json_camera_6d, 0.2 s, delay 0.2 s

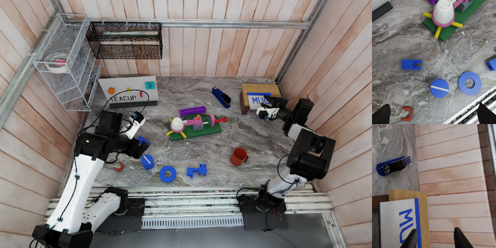R 379 -111 986, -53 -59 61, 10 -76 -64, 42. L -193 66 803, 30 4 95, 83 47 -28, 94. Camera 950, 2 -54 -84
{"right": {"position": [0.379, -0.111, 0.986], "rotation": [-0.841, 0.279, -0.464, 0.101, -0.761, -0.641], "gripper": 0.042}, "left": {"position": [-0.193, 0.066, 0.803], "rotation": [0.464, -0.879, -0.107, 0.834, 0.474, -0.283], "gripper": 0.094}}

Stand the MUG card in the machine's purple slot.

{"right": {"position": [0.387, -0.062, 1.006], "rotation": [-0.661, 0.626, -0.414, 0.011, -0.543, -0.840], "gripper": 0.045}, "left": {"position": [-0.193, 0.066, 0.803], "rotation": [0.463, -0.880, -0.107, 0.835, 0.473, -0.282], "gripper": 0.094}}
